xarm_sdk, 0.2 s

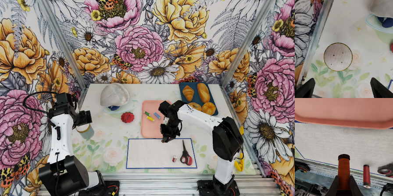R 222 -45 96, -28 25 -93, -4 -97 -24, 18. L 285 420 195, 38 13 -92, 34 -94 0, 92. Camera -131 53 886, 65 0 -76, 0 -100 -1
right.set_servo_cartesian([221.9, -45.4, 95.6, -165.2, 16.6, 1.8])
right.set_gripper_position(167)
left.set_servo_cartesian([285.5, 420.4, 194.5, 179.9, -23.5, 19.8])
left.set_gripper_position(841)

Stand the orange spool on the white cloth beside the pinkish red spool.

right.set_servo_cartesian([194.5, -54.9, 105.0, -170.9, 27.9, -9.8])
right.set_gripper_position(140)
left.set_servo_cartesian([285.7, 420.4, 194.6, 179.9, -23.6, 19.8])
left.set_gripper_position(850)
